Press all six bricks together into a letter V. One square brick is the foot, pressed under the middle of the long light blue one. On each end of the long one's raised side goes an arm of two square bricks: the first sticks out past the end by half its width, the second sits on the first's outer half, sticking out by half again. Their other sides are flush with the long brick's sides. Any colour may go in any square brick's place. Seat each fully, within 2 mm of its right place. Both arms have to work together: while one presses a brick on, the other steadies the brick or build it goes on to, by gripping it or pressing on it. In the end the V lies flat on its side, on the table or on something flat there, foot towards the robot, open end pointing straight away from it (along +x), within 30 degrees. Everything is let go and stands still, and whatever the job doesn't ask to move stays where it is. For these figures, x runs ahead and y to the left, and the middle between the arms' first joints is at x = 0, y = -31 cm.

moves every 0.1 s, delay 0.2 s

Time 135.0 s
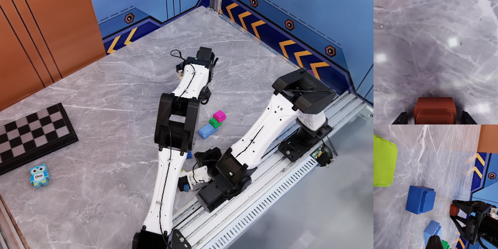C554 R505706372447547570470412537000 L500720436482595525589505545052

L501497501
L501497501
L501496501
L501497501
L501497501
L501497500
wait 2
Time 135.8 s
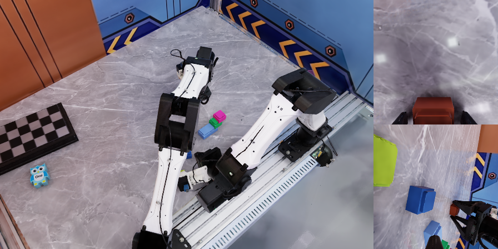C554 R505706372447547570470412537000 L501720436483595525589504544052

hold
R498500499 L500498499500499500468
R496501498500499501500 L500498499500499500468
R488501505502496504500 L500492497499501500483
R481501513503494507500 L501485497499502500490
R480501520503496507500 L502479491496512500491
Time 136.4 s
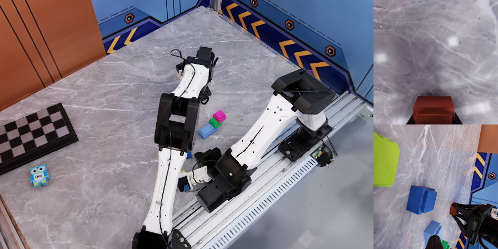C554 R505707372446547570469412536000 L500720436482595525589505544030

R478494522502499507500 L502475485494521500491
R478490514500500509500 L501477474492534500490
R483491509499500508500 L499477467492542499490
R492494505499500505500 L496479462493547499490
R496495503498500503500 L497481466495549497490
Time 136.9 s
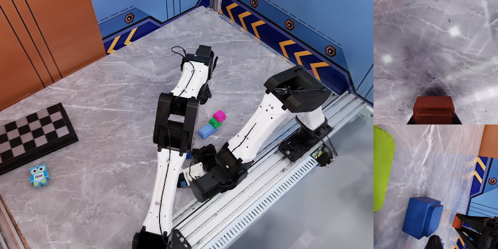C554 R502713379444546569467411532000 L502717430487597519597508525029

R498497502498501502500 L498485466497550496490
R499499501497501501500 L500488466498551495490
R499499501497501500500 L500489464500551494490
R500500501497501500500 L500488465502551492490
R500500501497501500500 L500488464504551491490
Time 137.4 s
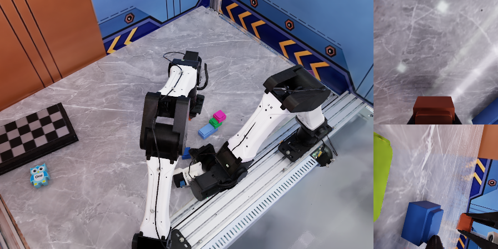C554 R501713379444546569467411532000 L500713412499599511595504468029

R500500501497501500500 L501488464506551490490
R500500501497501500500 L501489463507551489490
R500500501497501500500 L502490463509551488490
R499500501497501500500 L502491463511549488490
R499500501497501500500 L501492461512547488490
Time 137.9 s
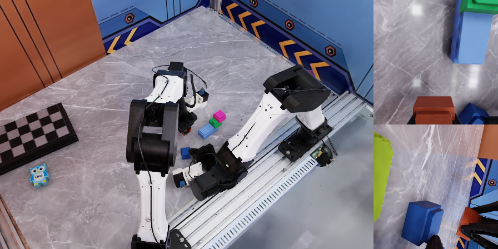C554 R501713380444546569467411532000 L498710395515599507562496421029

L501493465511537489490
L500495469509527491490
L501499477507515494490
L502502482504507496490
L503501490503503496490
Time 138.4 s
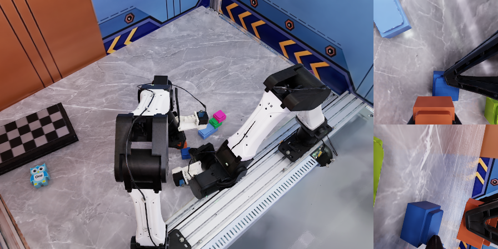C554 R501713380444547568468412534000 L495709380527596506522500402029

L504499495502502496490
L504498498502501496490
L504498497501501496490
L504498496501501496490
L504498496501501496490
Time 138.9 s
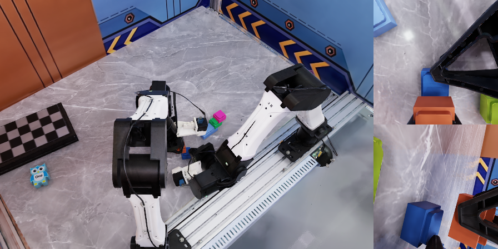C554 R501713380444547568468412535000 L494710377528596507518502402029

L504498496501500497490
L503497497
L502498499
hold
hold
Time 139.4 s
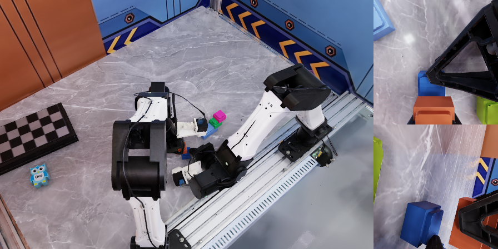C554 R501713380444547568467412535000 L495709376531595508517502402029

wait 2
L497507501
L495513503
L496514503
L498513503
L500512501
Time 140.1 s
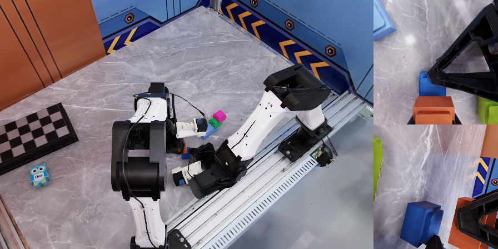C554 R501713380444547568467412535000 L495709377531595509518503402029

L501512500
L501511499
L501512499497501501490
L501511499497501501490
L501510498497501501490
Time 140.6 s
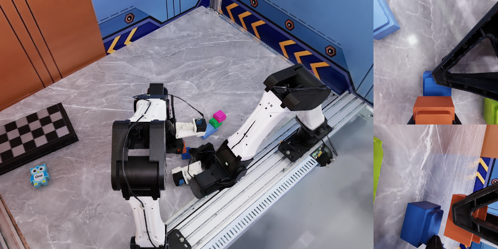C554 R501713380444547568467412535000 L495711378531595510518505402029

L500509498497501501490
L500509498497501501490
L500508498
L500505499
hold
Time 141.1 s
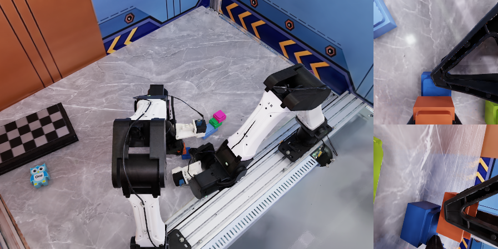C554 R501713380444547568467412535000 L495713377531595508518503402029

hold
hold
L500501500
L500503500
L498507497499500502490
L496511495497500503490
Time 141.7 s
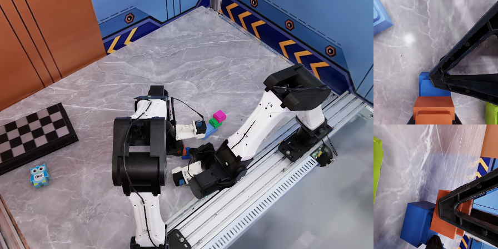C554 R501713380444547568467412535000 L494713377531595508518502402029

L496510494497500502490
L496510494497500502490
L496510494497499502490
L496510494497499502490
L496510494497499502490
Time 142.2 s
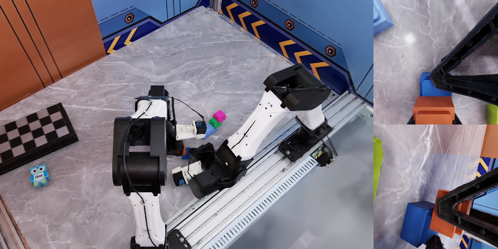C554 R501713380444547568467412535000 L494714377530595508517503402029

L496510494497499502490
L496510494497499502490
L496510494497499502490
L501500499500499500490
L506489503502500497490
L506490503502500497490
L505490503502500497490
L505490503502500497490
L505490503502500497490
L505490504502500497490
L505490504502500497490
L503494502501499499490
L500498500500499501490
hold
L498500500
L498500500
L498500500
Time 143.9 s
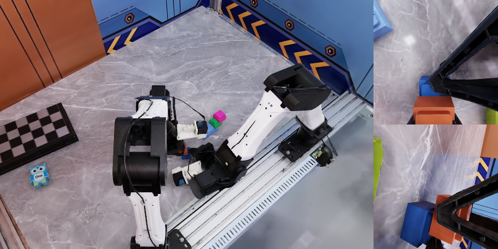C554 R501713380444547568467412535000 L495713377531595508517503401029

L498500500
L498500500
L498500500
L498500500
L498500500
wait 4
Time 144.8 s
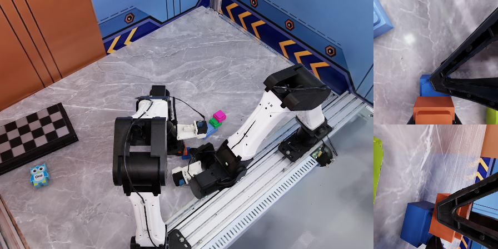C554 R501713380444547568467412535000 L495714377530595508518503402029

L499501499
L499502498
L497507496499500501490
L495511493497500502490
L495510493498500502490
L495510494498500502490
L495509494498500502490
L496507496
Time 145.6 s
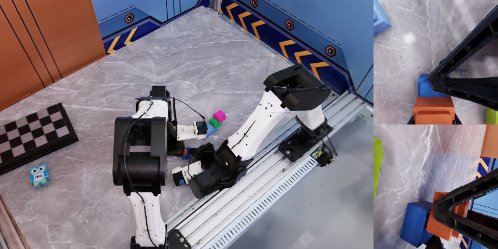C554 R501713380444547568467412535000 L495714377530595508518502402029

L496507495498500502490
L496507495498500502490
L496506496
L497505496
R497490502503501504500 L501501500500501499490
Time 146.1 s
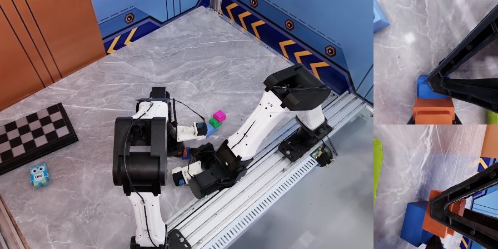C554 R501713380444548568467412535000 L495715377530595508518503402029

R494480504505501507500 L505496504502501497490
R494481504505501507500 L505496504501501497490
R494481504505501507500 L504497503
R495482504505502507500 L504496503501501498516
R495483504505502507500 L504496503501501498516
R495483504505502507500 L504497504501501498512
R495484504505502507500 L503496504502501498500
R496486504504502506500 L503496504502501498500
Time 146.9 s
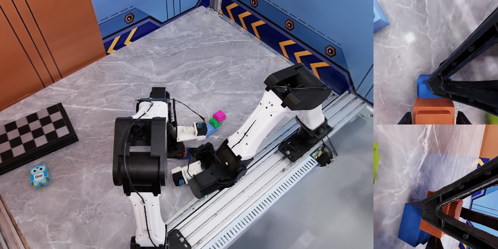C554 R501712380444547568468412534000 L495715377529595508518503402044

R497489503503501505500 L503496504502501498500
R498492502501501504500 L504496503
R499496501 L503497503
R518492492498502495500 L502497503
R536486483497503488500 L501497503
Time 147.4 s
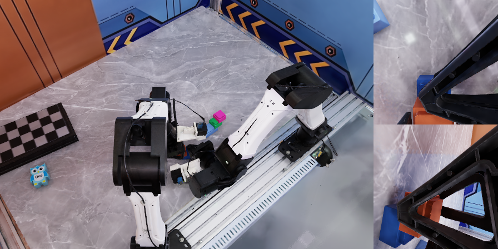C554 R499708381442541571473409531000 L495715377530595508517503402044

R541477473497502490500 L502498504501500501500
R542474467499501493500 L501499505501499503500
R548480471501498495500 L500503504500498506500
R553485476502496496500 L500508502498498510500
R549502506503491499500 L499511501497497512500
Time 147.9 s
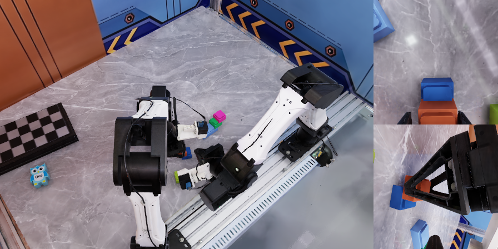C554 R506698370442543569473410534000 L496714378531595509516504401044

R540516534503488501500 L498514500496497513500
R532523559505489501500 L495516498496497512500
R520520559505488502500 L494516497495497511500
R501514543502489504500 L494514497496497509500
R488511531500490504500 L495513497496498508500
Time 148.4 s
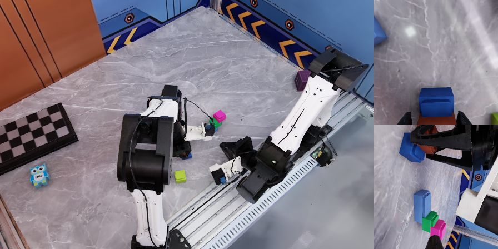C554 R526700379434540563470409527000 L498716378522597507515504401044

R482511518500493501500 L495510497497498506500
R486514512500496497500 L495508498498498505500
R491513502499495495500 L495506499498497504500
R495513497499495494500 L495506499498497504500
R500514496500495494500 L495506499498498504500
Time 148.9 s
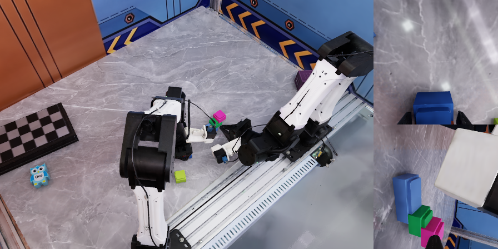C554 R525702395431536563473407524000 L498719377518598505514502401044

R502515497500496494500 L495506499499498504500
R502515497500496494500 L496505498499498503500
R503516498500496494500 L497503499
R503513498500497494500 L498502498
R501508498499498497500 L499502498
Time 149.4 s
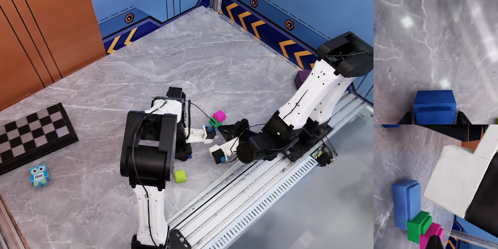C554 R524703395430537561472407524000 L497720378515599504516502401044

R500503498 L500502498
L500502498
L500502498
L500502498
L500502498
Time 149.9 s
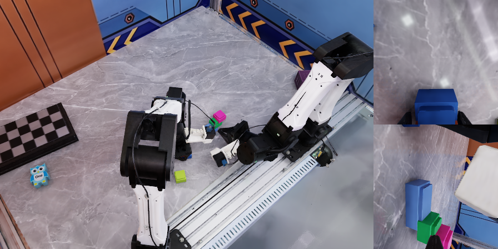C554 R524706394430540559468408524000 L497720378514599505517502401044

L500501497
L500501498
hold
hold
hold
R499499500 L501499499499501500476
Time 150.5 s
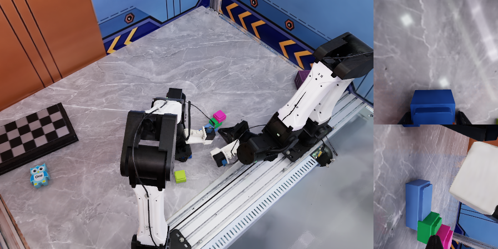C554 R524706394430540559468408524000 L497720377514599504517501401044

R498498500500500501500 L500499499499501500476
R491498502500502504500 L500492498499500500486
R485498505500503506500 L500484499499500500490
R481499508500504507500 L501485500500499500490
R478496508501504507500 L501485503501498500490
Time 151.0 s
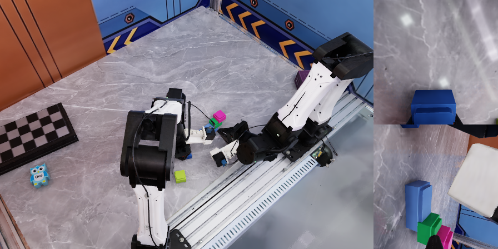C554 R524706394430540559468408524000 L497720377514599503517501401031

R477495509500503507500 L497476510502488500490
R475496510500501507500 L494466515502479500490
R479498509500501506500 L509463533504467501490
R484502506500500504500 L524464545505460501490
R491505501499498501500 L531475544504463501490
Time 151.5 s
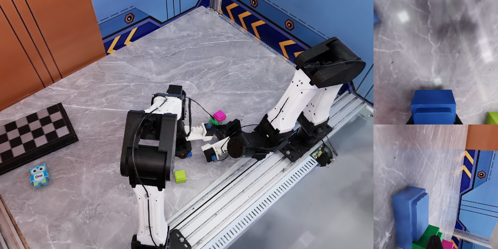C554 R519709400433536565473407524000 L497716378513599502527498404031

R496507498499497498500 L533490535501470500490
R500508498498497496500 L519505518498481501490
R501508498499497496500 L509510510498490501490
R501507498499497496500 L502504507499495501490
R502506499499498496500 L500498508501497501490
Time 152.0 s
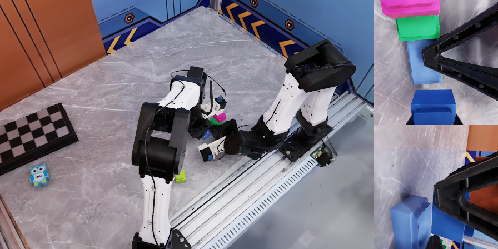C554 R517711401432537564473407525000 L509711392511599509556501417031

R501505499500498497500 L499494509503498501490
R501503500 L499493508503498501490
R500502500 L499494508503499501490
L499494508503499501490
L499494507
